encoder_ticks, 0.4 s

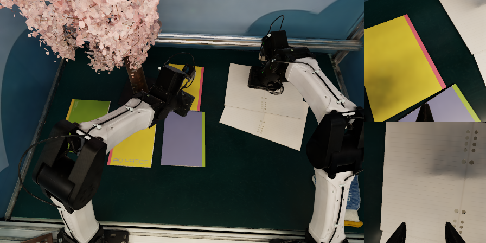R joints 12 134 120 -56 0 16, 531 -191 81, 35 9 -93, -5 -99 -11, 45. L joints -27 111 75 -10 3 1, 451 62 95, 59 -36 -72, -51 -86 1, 0. Camera 5 54 781, 46 2 -89, 5 -100 1
2185,3572,3419,1414,2044,2236,45,1743,3308,2900,1931,2085,2059,0

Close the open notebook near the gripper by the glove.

2096,3559,3402,1443,1999,2149,40,1711,3421,3023,1959,2097,2075,0
